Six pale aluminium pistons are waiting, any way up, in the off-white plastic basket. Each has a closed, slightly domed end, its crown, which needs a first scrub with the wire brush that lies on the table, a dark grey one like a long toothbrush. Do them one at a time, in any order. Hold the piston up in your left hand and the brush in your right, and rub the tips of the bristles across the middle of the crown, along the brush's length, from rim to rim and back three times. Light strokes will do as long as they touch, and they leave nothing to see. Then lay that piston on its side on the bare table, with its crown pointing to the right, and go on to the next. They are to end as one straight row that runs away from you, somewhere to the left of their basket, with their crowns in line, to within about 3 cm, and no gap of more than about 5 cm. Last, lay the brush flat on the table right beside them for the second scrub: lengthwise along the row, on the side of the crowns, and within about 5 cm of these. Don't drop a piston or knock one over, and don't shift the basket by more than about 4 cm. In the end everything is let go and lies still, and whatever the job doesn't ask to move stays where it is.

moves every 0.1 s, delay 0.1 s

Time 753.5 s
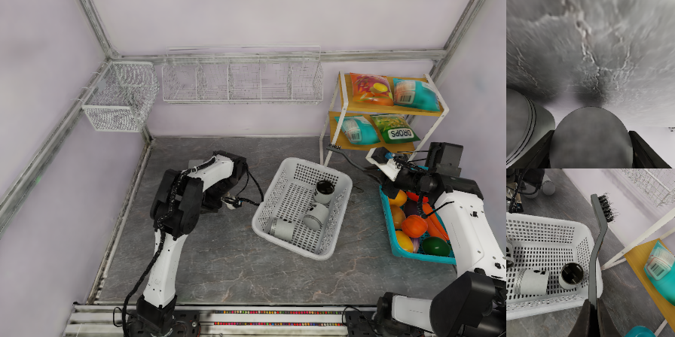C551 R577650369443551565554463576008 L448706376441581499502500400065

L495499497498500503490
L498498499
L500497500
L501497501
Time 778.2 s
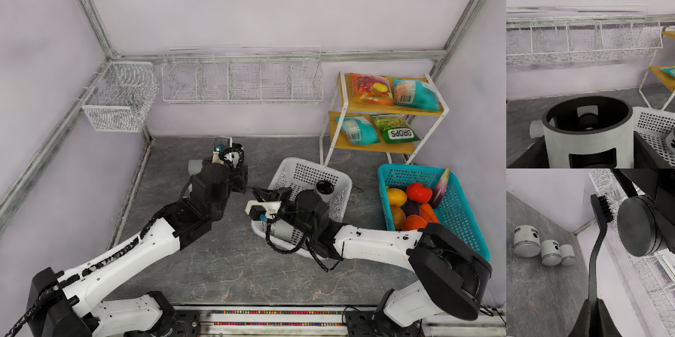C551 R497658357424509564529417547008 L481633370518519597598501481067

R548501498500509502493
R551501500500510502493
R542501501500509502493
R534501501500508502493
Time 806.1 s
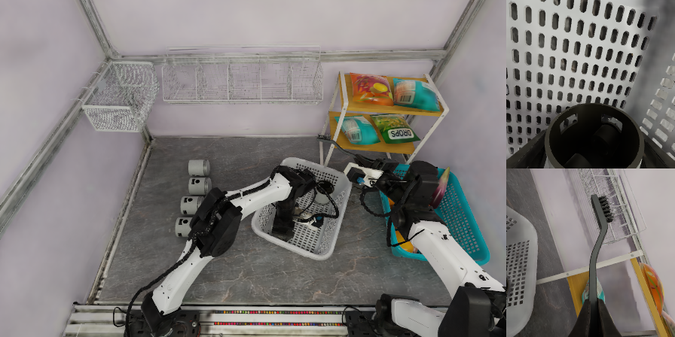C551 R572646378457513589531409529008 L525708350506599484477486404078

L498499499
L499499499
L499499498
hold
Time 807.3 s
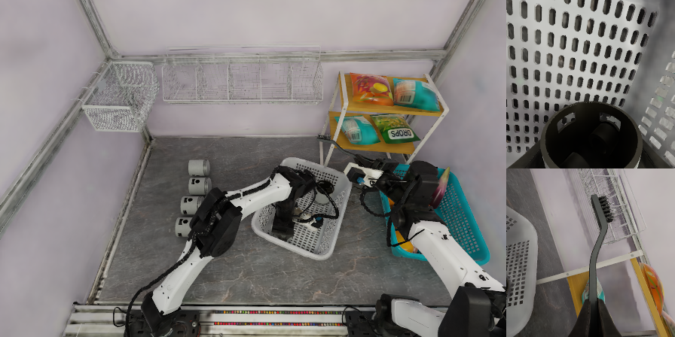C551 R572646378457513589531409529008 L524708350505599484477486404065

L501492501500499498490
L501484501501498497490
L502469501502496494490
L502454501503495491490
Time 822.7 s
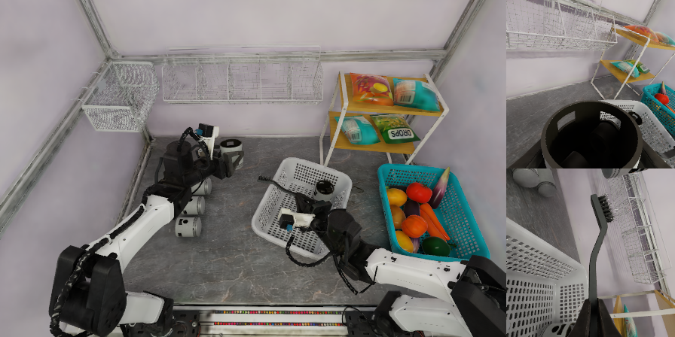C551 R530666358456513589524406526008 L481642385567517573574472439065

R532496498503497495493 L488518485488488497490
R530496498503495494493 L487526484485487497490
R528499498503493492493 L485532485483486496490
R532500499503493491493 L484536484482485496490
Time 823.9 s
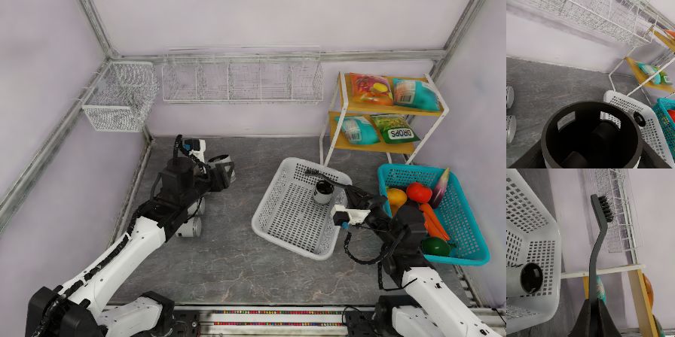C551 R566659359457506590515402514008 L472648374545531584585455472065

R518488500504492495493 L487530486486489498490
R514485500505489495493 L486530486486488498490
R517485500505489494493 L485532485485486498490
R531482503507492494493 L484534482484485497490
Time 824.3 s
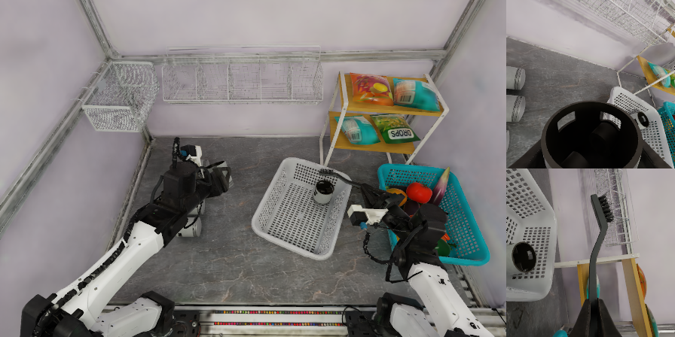C551 R577657359455505589512401512008 L470651370537538585585450485065

R519483502506492495493 L485530485487488498490
R516485500506491494493 L483532485486487498490
R520483500507491494493 L483534483485486498490
R533481503507492493493 L483536481483485498490
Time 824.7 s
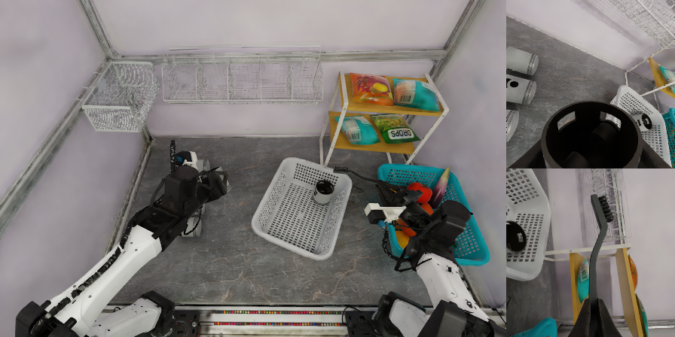C551 R587653360453503588508401508008 L467654367530544585584446498065

R523486503505493495493 L486532484486488499490
R520487501506492494493 L483532483485486499490
R523487501506492494493 L482532481484485499490
R530488503505494495493 L481531480484484499490
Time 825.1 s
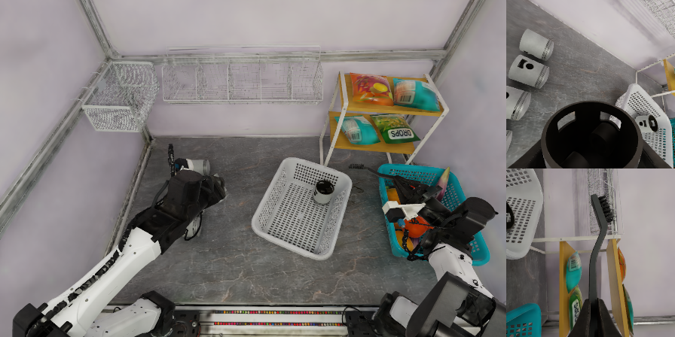C551 R597649360450500587503400502008 L464659363523552582582445512065

R527488504504495496493 L479532477482482498490
R520490502503494497493 L476532474481479497490
R511494501501495499493 L474532472479477497490
R506497502500496500493 L473531470479476496490
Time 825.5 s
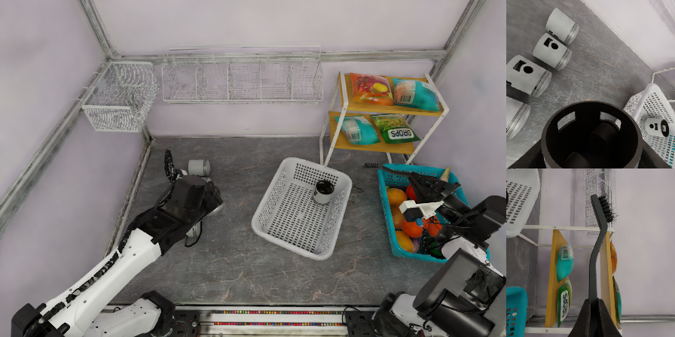C551 R606646361448498585498400496008 L460666357514563576578445531065

R500499502499497502493 L473531470479475497490
R501500503498498502493 L473534468478475497490
R502502504497499503493 L472535466476475498490
R503503504496500504493 L472536466476475498490
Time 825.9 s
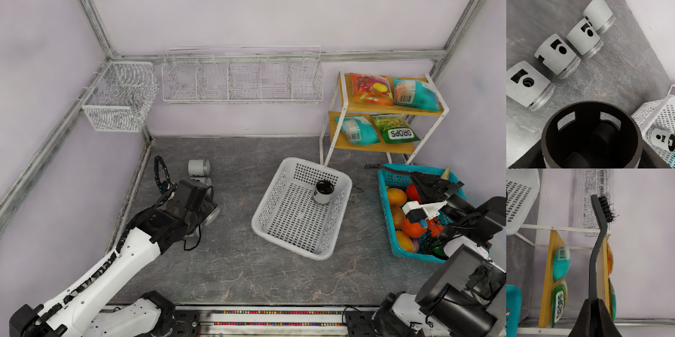C551 R606645360446497584495400494008 L455671351505574567565447554065

R503503504497500504493 L471536465475475499490
R502503504497500503493 L471537463475475499490
R501502503 L471536461474475498490
L473536459473476497490
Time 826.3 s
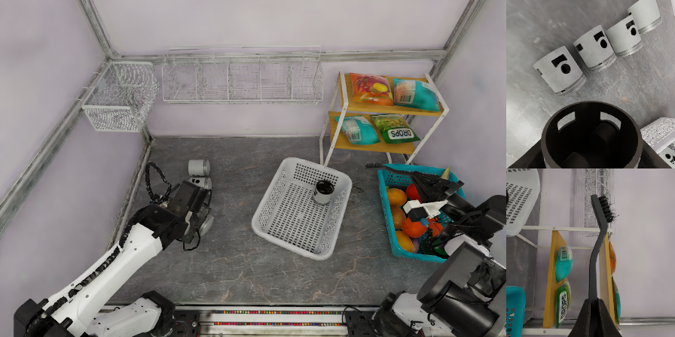C551 R607646361445498584499400497008 L450678344496584554550455574065

L474536458472477497490
L475536456472477497490
L476535455472478497490
L478534455473480498490
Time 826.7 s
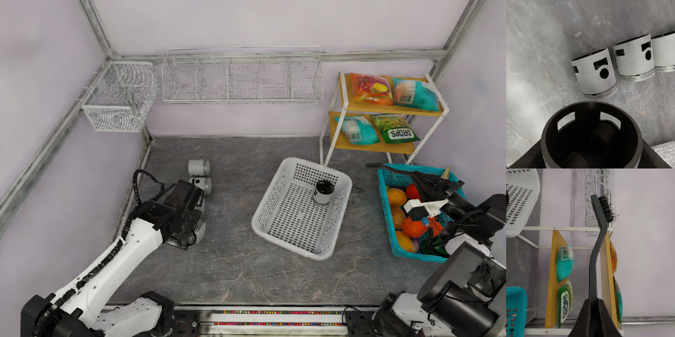C551 R607646361446498584500400498008 L444683338491592539530466589065

L481532456474484499490
L484531456475486499490
L486530456476488500490
L486528457477489500490
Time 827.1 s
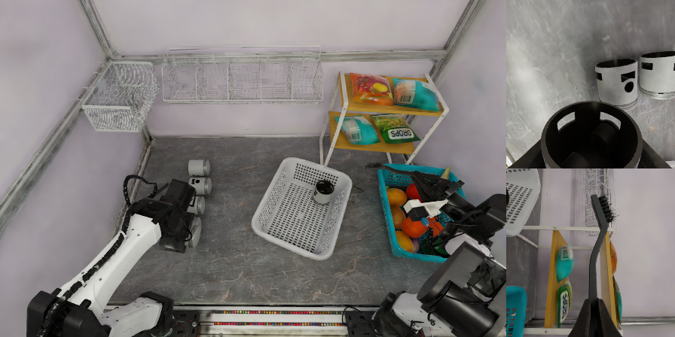C551 R607646361446498584499400497008 L440687335491596528515474595065

L487527458477490500490
L488525459478491500490
L490523461479493501490
L491522460479493501490
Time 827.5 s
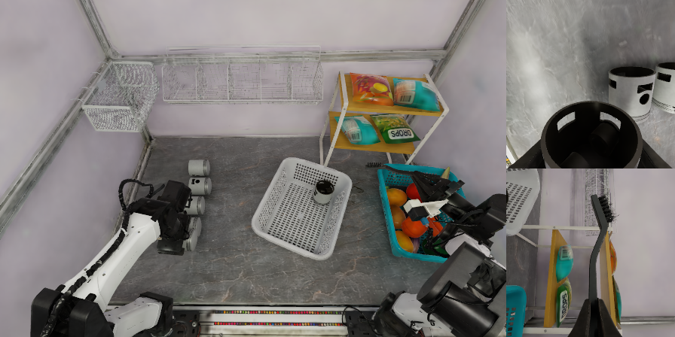C551 R607646361446498584499400497008 L438690333492597522509479597065

L490522460479493501490
L489522459479493501490
L491521460480494501490
L493519462481495501490
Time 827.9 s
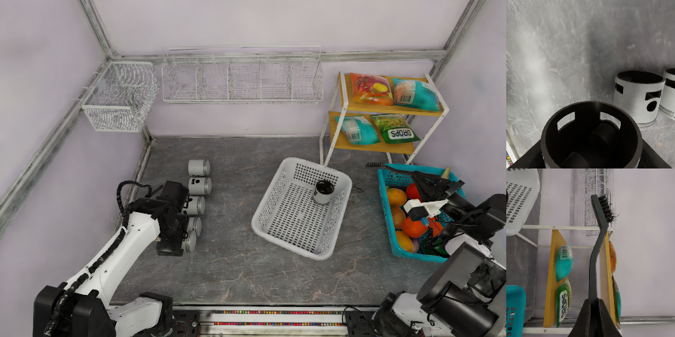C551 R607646361446498584499400497008 L437691331492598518504482598065

L494518463482496502490
L494518463482496502490
L493518464482496502490
L494514468484497502490
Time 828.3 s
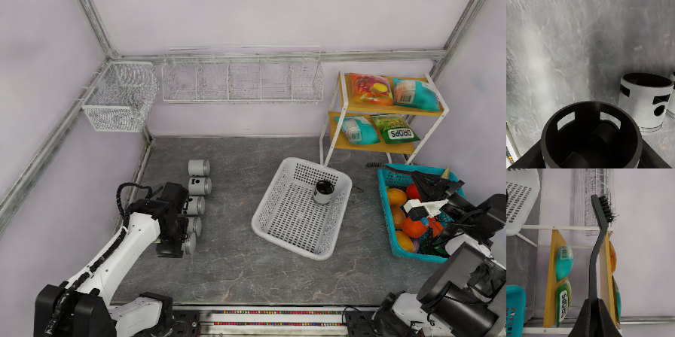C551 R607646361446498584499400497008 L437693329492599514503486599065

L495507475488498501490
L497502482492499501490
L498501488495500501490
L499501492497500501490
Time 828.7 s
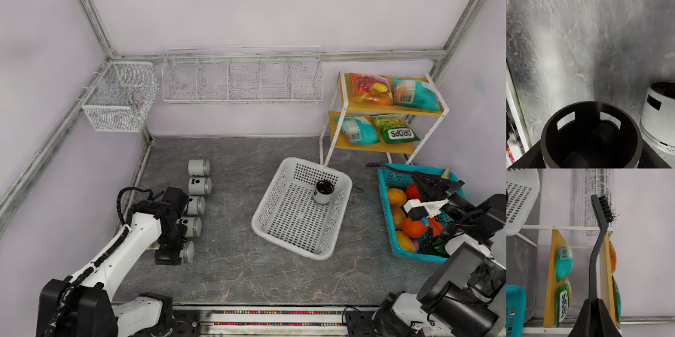C551 R607646361446498584499400497008 L435695324490599504501496600065

L500500496
hold
hold
hold
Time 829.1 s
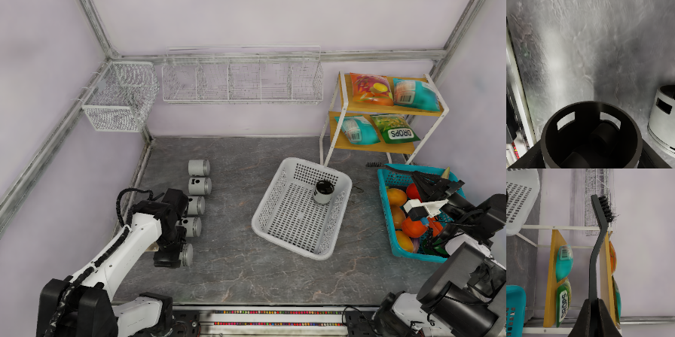C551 R607646361446498584499400497008 L435696322490599502500498600065

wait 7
L499504504
L499509507
L499517513
L499524515
L499522513
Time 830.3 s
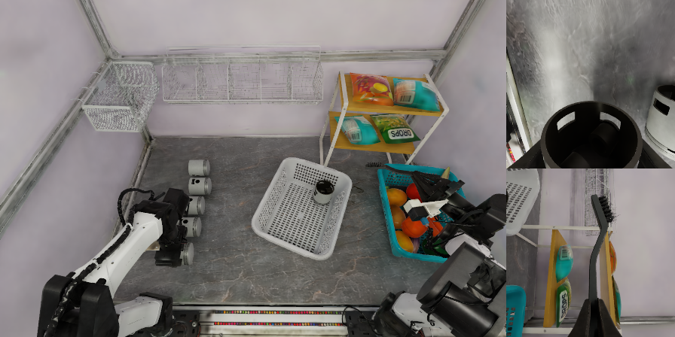C551 R607646361446498584499400497008 L435698324490599502500498600065

L499520513
L499517513
L498517511
L497515509
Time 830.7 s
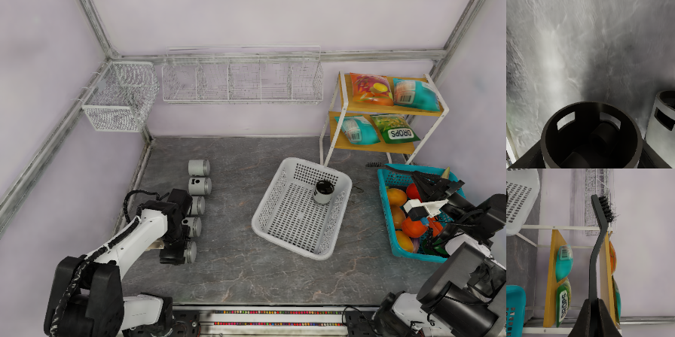C551 R607645361446498584499400497008 L436703327490600502500498600065

L497513507
L498513505
L498513504
L497513502
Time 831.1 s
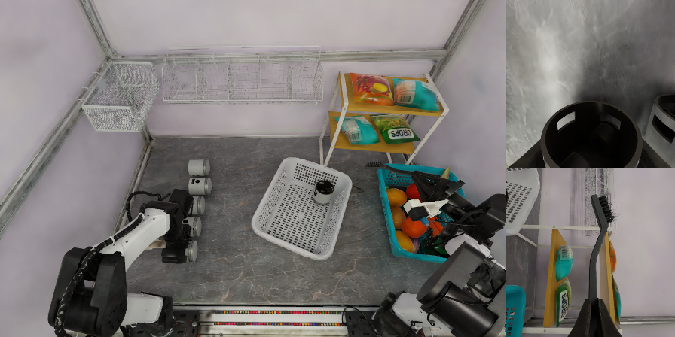C551 R607645361446498584499400497008 L436706329490600503499497600065

L497511502
L497509501
L497507501
L497506500
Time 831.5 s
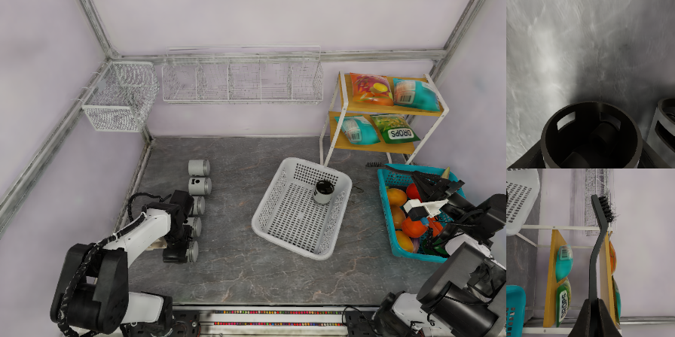C551 R607645361446498584499400497008 L436708329491600503499497600065

L497505499
L497505499
L497505499
L497505499
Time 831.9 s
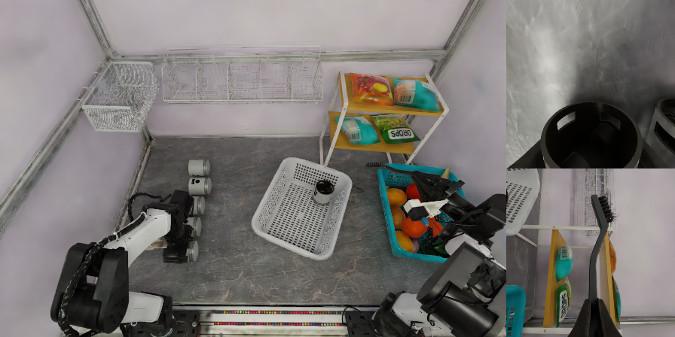C551 R607645361446498584499400497008 L436708330490599503500497600065

L498503499
hold
hold
hold
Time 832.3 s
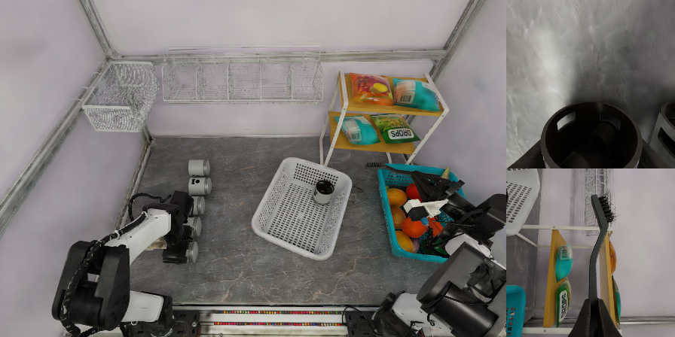C551 R607645361446498584499400497008 L435709329490599502501498600065

L500500500499500500514
L500500500500500500513
L500500500499500500510
hold
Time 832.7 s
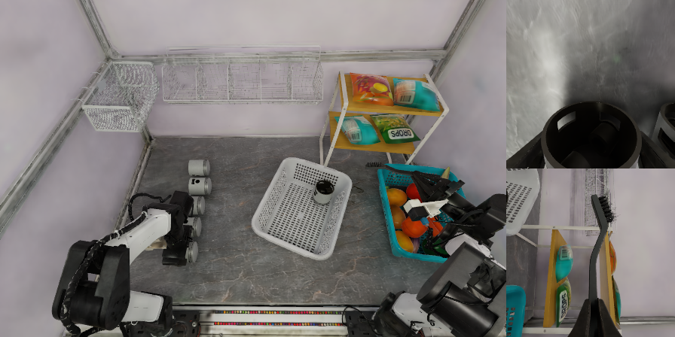C551 R607645361446498584499400497008 L435709330490599502501498600077

hold
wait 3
L500496500
L500494500
L501487501
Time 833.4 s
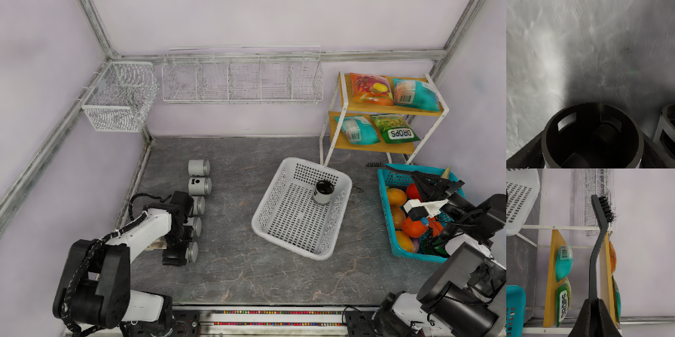C551 R607645361446498584499400497008 L435710329490599502501498600077

L502480502
L506469502
L510461500
L519456501501502500500
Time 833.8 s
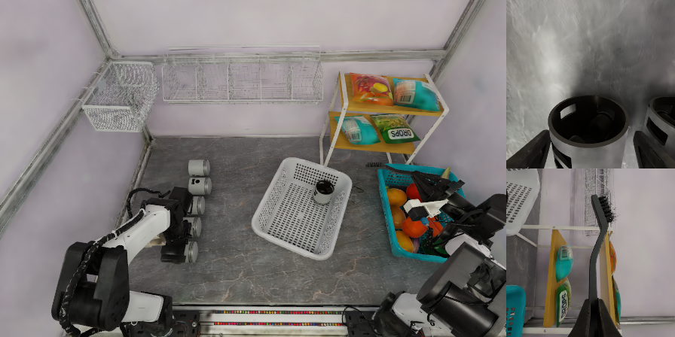C551 R607645361446498584499400497008 L435704331490599502501498600077

L527454500500503501500
L533463503500506502500
L534471506500508504500
L533480508499509505500
